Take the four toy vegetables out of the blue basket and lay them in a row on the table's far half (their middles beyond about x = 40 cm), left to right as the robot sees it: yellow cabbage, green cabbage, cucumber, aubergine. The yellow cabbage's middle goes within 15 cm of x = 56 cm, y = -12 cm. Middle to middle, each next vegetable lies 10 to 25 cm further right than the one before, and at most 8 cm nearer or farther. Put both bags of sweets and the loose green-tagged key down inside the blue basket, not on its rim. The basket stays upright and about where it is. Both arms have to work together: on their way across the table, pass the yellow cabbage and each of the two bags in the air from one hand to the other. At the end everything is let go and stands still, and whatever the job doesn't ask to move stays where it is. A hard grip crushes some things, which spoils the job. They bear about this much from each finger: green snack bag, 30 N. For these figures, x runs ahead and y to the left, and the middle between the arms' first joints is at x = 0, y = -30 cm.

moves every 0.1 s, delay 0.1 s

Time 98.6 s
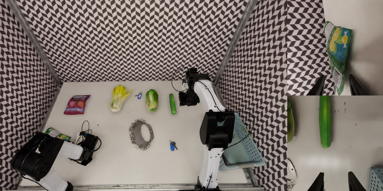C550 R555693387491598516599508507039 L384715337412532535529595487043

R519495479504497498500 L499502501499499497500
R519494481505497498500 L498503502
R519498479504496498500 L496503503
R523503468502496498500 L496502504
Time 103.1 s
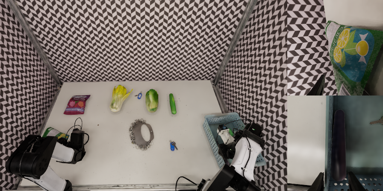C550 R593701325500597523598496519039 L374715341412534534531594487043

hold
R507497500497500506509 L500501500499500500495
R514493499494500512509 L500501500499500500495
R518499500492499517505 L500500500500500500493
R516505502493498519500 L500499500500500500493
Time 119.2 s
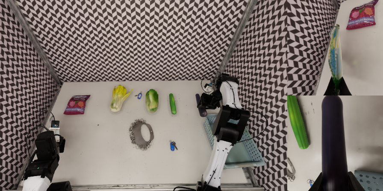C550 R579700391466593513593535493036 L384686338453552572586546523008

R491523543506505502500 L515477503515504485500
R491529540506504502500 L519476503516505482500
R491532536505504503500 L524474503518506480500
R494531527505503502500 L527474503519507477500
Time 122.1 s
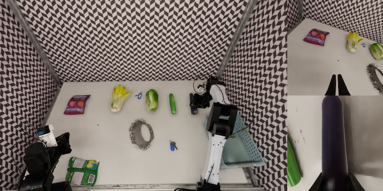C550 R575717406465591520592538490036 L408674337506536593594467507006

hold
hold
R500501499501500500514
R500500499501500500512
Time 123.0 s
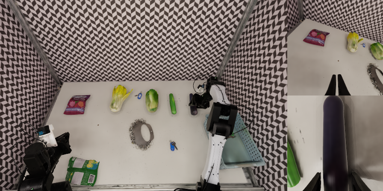C550 R575718406465591519592538490048 L408674337506536593594467507006

R510471494 L502506496494499495540
R512461493 L502508495492499493533
R512450495505493499500 L504509493488498490512
R512446493508487499500 L505512492486498488506
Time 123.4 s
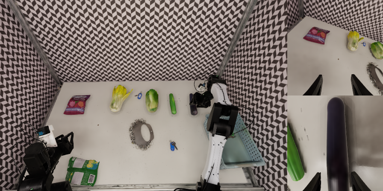C550 R576713406465592519592538490048 L408675336506539592593465509053

R508451492507485500500 L505513492486498488500
R498452488508481500500 L506517490483497488500
R490456484509477501500 L507519488481497486500
R476472476507475501500 L507519488479496486500
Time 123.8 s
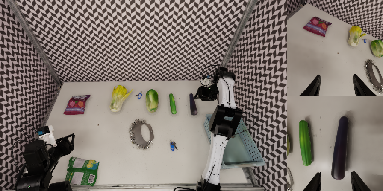C550 R578698406464590523593536505048 L409677334507549587589458516056

R466474473509475501500 L508520487479495487500
R469474478510480501500 L507517488483496489500
R465473485515480500500 L507516488483495491500
R463477490517480500500 L504515487483494492500
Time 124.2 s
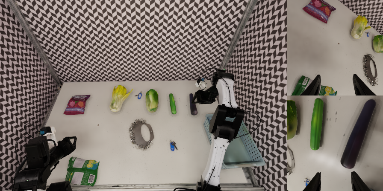C550 R571695397458589516589538524048 L411682331511562577584452526056

R466484488515482500500 L504514489484494493500
R464483489516481501500 L503515488483493493500
R463482489517481501500 L504516487482493493500
R466482490515483501500 L504515488483493494500
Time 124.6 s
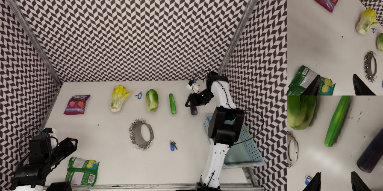C550 R560694391454588516583536542048 L413685329512572569579451537056

R463482489516482501500 L503515487482493495500
R462483488516481502500 L503516486482492496500
R465485487514483502500 L502514486483492497500
R464484487515482502500 L503515485482491497500
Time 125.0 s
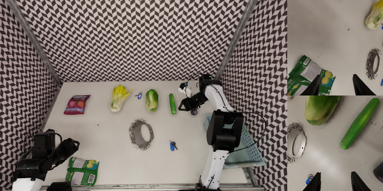C550 R549693385451586516574532559048 L414689326513580558575454547056

R462483486515482502500 L502515485481490498500
R465484487514483502500 L501514486483491499500
R463484486515482503500 L501515485482490500500
R462485485515482503500 L500516483482490501500
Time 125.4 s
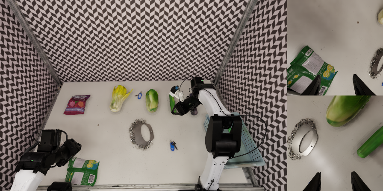C550 R538692380448584515563526573048 L416692324512588546571460558056

R465486485513483503500 L500514484483491501500
R463485485514483504500 L500515484482490503500
R461484485515482504500 L500514483482489504500
R465486485513484504500 L500513484483490504500
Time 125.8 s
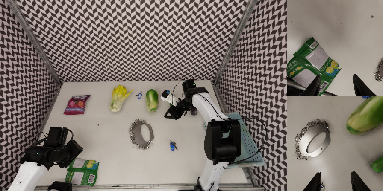C550 R527691374444582513549520584048 L417696321509594534568469567056

R464485485514483504500 L498513483483489505500
R466485486513484505500 L497512483484489506500
R468486486512485504500 L498511483485490507500
R475486490511488504500 L497509485487492506500
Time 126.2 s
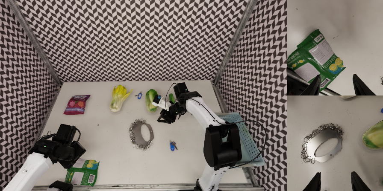C550 R516690368440580510535514593048 L419700319505598521563481575056

R479487492510490504500 L496507486489492506500
R483488493509492504500 L495505486490493506500
R484488494508492504500 L496505486491494506500
R485487494507493504500 L495505486491495506500
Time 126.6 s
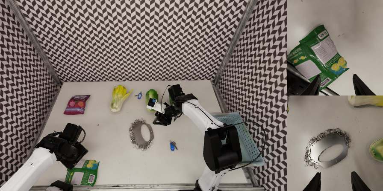C550 R510690365438578510526509596048 L420702318502599514560488579056

R487487495507494504500 L495504487491496506500
R488488494507494503500 L494504487491496506500
R488488494506494503500 L494504487491496506500
R488488495506494503500 L494503487492496506500
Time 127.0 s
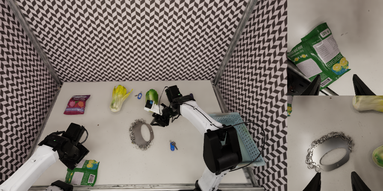C550 R506690363437577509522506597048 L420704317499599510558492581056

R490488496506495503500 L495503487492497505500
R493488497505496503500 L494502488493498505500
R496489498505497503500 L494501488494498505500
R497489498504497503500 L494500488494498505500
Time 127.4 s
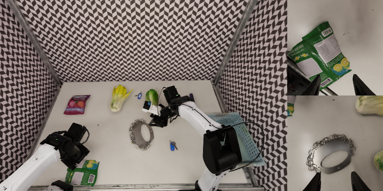C550 R504689363437577508519505598048 L420704317498600508557494582056

R497489498504498503500 L494500489494498504500
R497489498504498503500 L494501490494499504500
R497490498503498502500 L496501493496499503500
R498493499 L497501495
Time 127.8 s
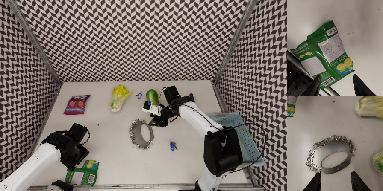C550 R504688362435576510518502598048 L419704315495600504556499583056

R498498500 L499500498
hold
hold
hold
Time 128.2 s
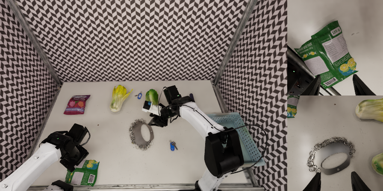C550 R504687362435575510516501599048 L418704313494600502555501583056

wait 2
L498509496499501497500
L495518492498501495500
L494525489497501494500
L494527487496501493500
L499523493498502494500
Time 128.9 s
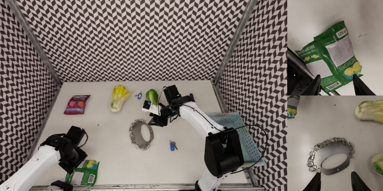C550 R503686362434575510516501599048 L416709311496600500555502584056

L502519497500503495500
L504517500501503496500
L503517500501502497500
L503518499500501497500
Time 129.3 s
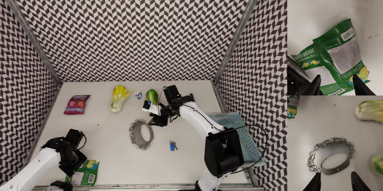C550 R503686362434575510516501599048 L416714310498600499556502583056

L502518499
L503514501
L505510503
L508507507500503498500
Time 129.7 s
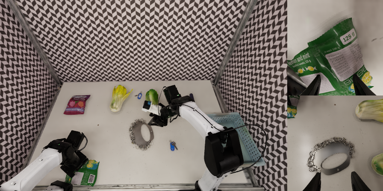C550 R503687362435575510516502599048 L416717310498600499556502583056

L511505510500505498500
L513503513500508498500
L515502518502511497500
L517501522502516496500
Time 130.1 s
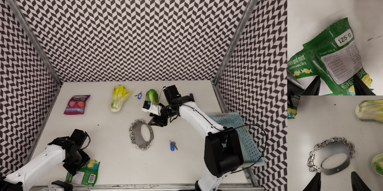C550 R503687362435575510516502599048 L418718312497600497560504580056

L519501526503520496500
L521501529503523496500
L523501531503526496500
L523501531503527496500
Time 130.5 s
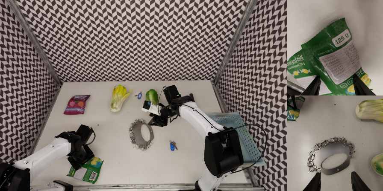C550 R503687362435575510516502599048 L422718318497600496573505568056

L523502530503527496500
L523502530503528496500
L522502529503528496500
L522502529502528496500
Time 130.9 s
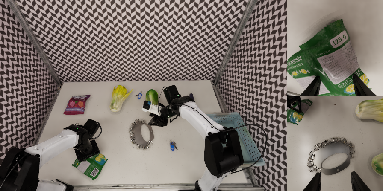C550 R503687362435575510516502599048 L427718326497600496588505547056

L522502529502528496500
L523502529502529496500
L523502528502529496500
L517503520502522496500
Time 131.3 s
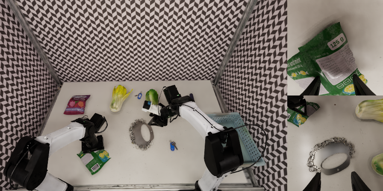C550 R503687362435575510516502599048 L432718334497600497597504523056

L516503517501520496500
L513503513500518497500
L514502514499517497500
L512503510499514498500
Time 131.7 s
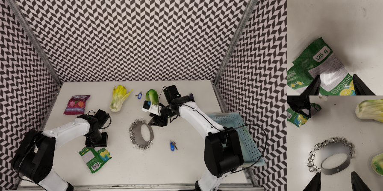C550 R503687362435575510516502599048 L436718340498600500600502504056

L510503507499512498500
L509503505498511498500
L508503506498511498500
L508503506498511498500
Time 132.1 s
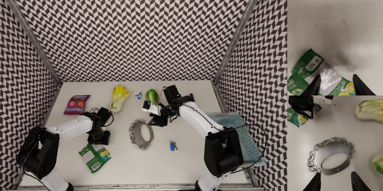C550 R503687362435575510516502599048 L438718343498600500600502494056

L508503505498511498500
L507503503498509498500
L506503501498507498500
L505503499498504498500
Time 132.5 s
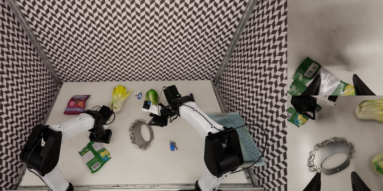C550 R503687362435575510516502599048 L440718346498600500599502486056

L504504497498503498500
L504504497498502498500
L504504498498502498500
L504504498498502498500
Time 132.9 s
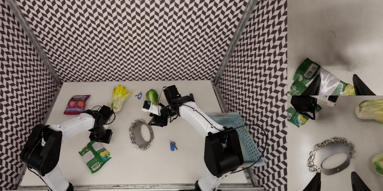C550 R503687362435575510516502599048 L440718346499600500599501484056

L503503498
L502502499
hold
hold
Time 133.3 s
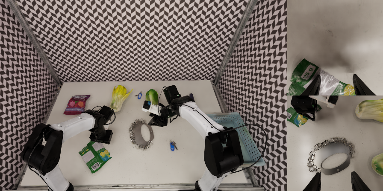C550 R503687362435575510516502599048 L440718345499600499598500483056

hold
hold
L499484500503506499500
L498468499505513498500
L489465488507518496500
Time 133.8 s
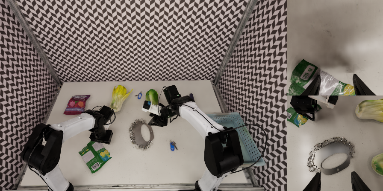C550 R503687362435575510516502599048 L440718345500600499598500480056

L480465479510522495500
L480477478507517496500
L474492472504516498500
L473500472504516498500
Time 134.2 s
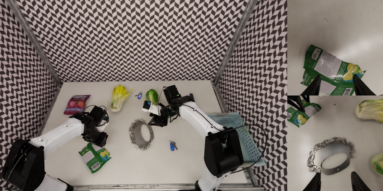C550 R503687362435575510516501599048 L437708340505600507592498462056

L472502470505516497500
L472498470507518496500
L474497472508519495500
L476499472507518496500
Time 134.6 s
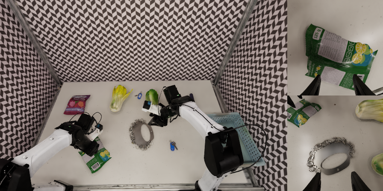C550 R503687362435575510516501599048 L427709330508599509586498449056

L475500470507519496500
L475501467506521496500
L480501471505518497500
L486506474503517497500
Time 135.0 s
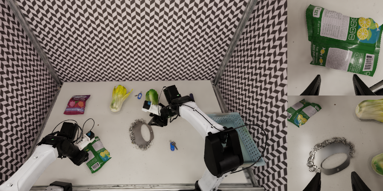C550 R503687362435575510516501599048 L418709322513598516578500437056

L491510478502516497500
L494519483501511497500
L499522489501508498500
L503521495501506498500
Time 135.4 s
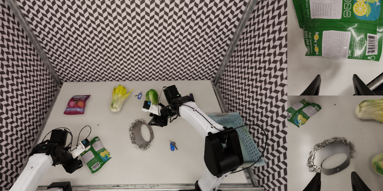C550 R503687362435575510516501599048 L414712315516598515570499429056

L503517502503503498500
L503513505504501498500
L503512505504500498500
L507508508503500498500
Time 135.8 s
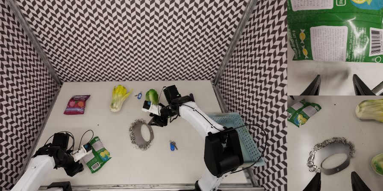C550 R503687362435575510516501599048 L414718314517598514567498426056

L512505512502500498500
L513502514502502498500
L511500516503504498500
L508497520504508498500
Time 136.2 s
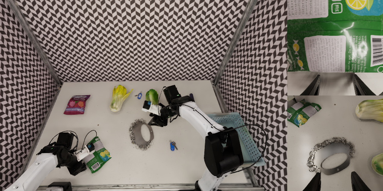C550 R503687362435575510516501599048 L417720316518598512564498423056

L508497522503512498500
L510497524503516498500
L512497523504519498500
L514497521504519497500
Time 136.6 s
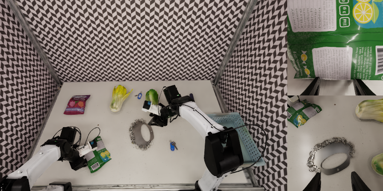C550 R503687362435575510516501599048 L418720322519598509556497417056

L514497518504517497500
L513497516503515497500
L510497511503510497500
L509497509503509497500
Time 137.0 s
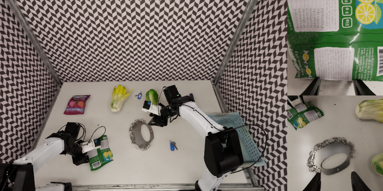C550 R503687362435575510516501599048 L420720327520598507542498409056

L509497508503509496500
L511496510502509496500
L512496511502510496500
L511497509502508497500
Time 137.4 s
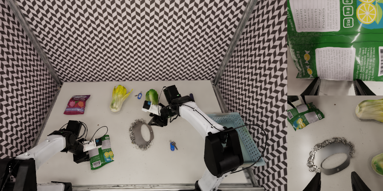C550 R503687362435575510516501599048 L421720329521598506534498406056

L508497506502505497500
L506497503501503497500
L505496503501502497500
L505496503501501497500
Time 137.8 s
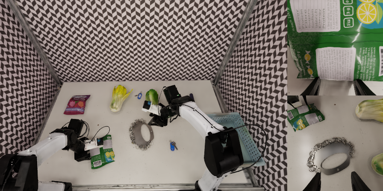C550 R503687362435575510516501599048 L423720330522597505529499404056

L505496502501501497500
L505497501501500497500
L504497501
L502498501
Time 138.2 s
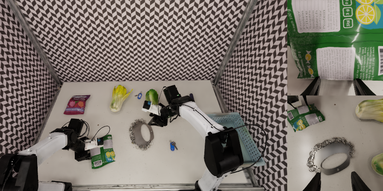C550 R503687362435575510516501599048 L423720330523597505528498404056

L501498501
L500498501
L500498501
L500499501
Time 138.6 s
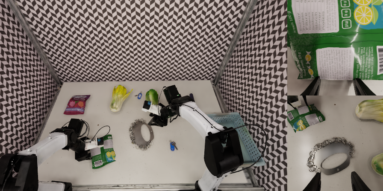C550 R503687362435575510516501599048 L424720330525597505528498404056

L500499501
hold
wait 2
R495502497500499500495 L491489498499499499500
R489505495500497499495 L482477494498498498500
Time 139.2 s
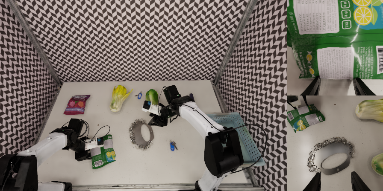C550 R503687362435575510516501599047 L424719331525597506528499404056

R484507492500496498493 L484477494493493494500
R482510491500496497493 L489485491488490491500
R481512492500496497493 L498496486483488488500
R481513493499496497493 L501501483480486486500
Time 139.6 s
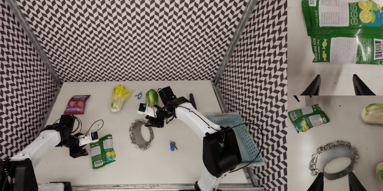C550 R498688359435576507510500599038 L420712333530595507536496407056

R481514492499496497493 L502500485480484485500
R481513493499497497495 L502498488481483484500
R480510493500497497500 L503497490482482484500
R479510494501497497500 L504497490481482483500
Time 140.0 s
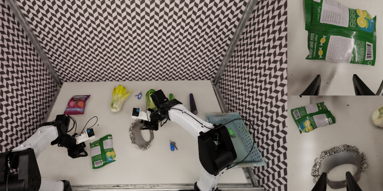C550 R491692356437578502504501600031 L419712331542591499548477415056

R479509495501496497500 L505496490481482483500
R479508496501496497500 L505496490481481483500
R479508496501496497500 L505495490482481483500
R479508495501497497500 L505494490482481483500
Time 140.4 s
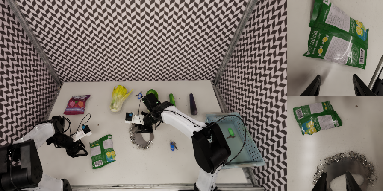C550 R484695353440580498497501600030 L420711330555583496557459429056

R479509494501497497500 L505494491482481482500
R479509494501497497500 L505494492482481482500
R479509495501496497500 L505494492482480481500
R479509495501496497500 L505493492482480481500
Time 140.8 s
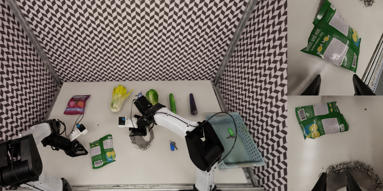C550 R477698349442582495491500600030 L420710329567574498561443446056

R479509495500496497500 L506493492482480481500
R479510494500496497500 L507494490482480481500
R479510493500496497500 L508495489481480480500
R480511492500497496500 L508496488481480479500
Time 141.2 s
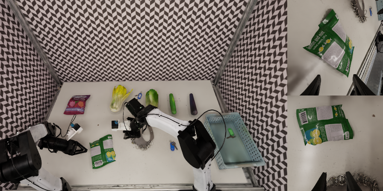C550 R469701347445583492485500599030 L420708330577564504561429464056

R481511491500497496500 L508496489481480479500
R481511492500496496500 L507496490481480479500
R481511492499496496500 L507495491482480479500
R482511492499496495500 L507495492482480479500
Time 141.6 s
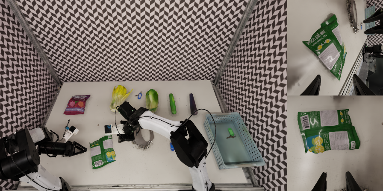C550 R462704344447584489479499598030 L420708329585552513553417483056

R489509494499498496500 L507496492485485483500
R492509494499498496500 L506496494487487484500
R493508495499498496500 L505497495488488486500
R491508496499498497500 L505498494488488486500
